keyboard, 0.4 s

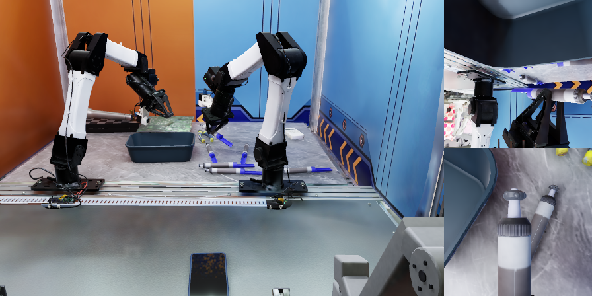R -36 384 1252, -27 87 41, 83 -1 56, 18. L -195 328 1268, 70 63 -33, 42 1 91, 24. Camera 491, 0 34 94, 100 0 0

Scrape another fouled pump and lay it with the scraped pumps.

R> a39 f7 s17 i3 q14 j3 x18 L> x24
